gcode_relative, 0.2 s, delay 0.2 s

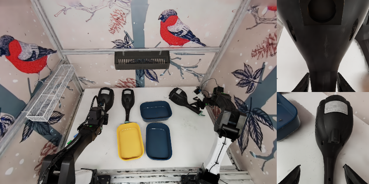R 504 -387 112, 47 59 -66, 78 -62 1, 72. L 376 290 143, 78 5 -62, -5 -99 -15, 44. Camera -93 43 896, 67 0 -74, -1 -100 0

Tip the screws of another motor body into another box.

T1 G91 G1 X0.0 Y0.0 Z-0.3 A0.0 B0.0 C0.0 S72.6
T2 G91 G1 X-12.9 Y-9.8 Z-0.6 A2.4 B-1.4 C-5.8 S0.0
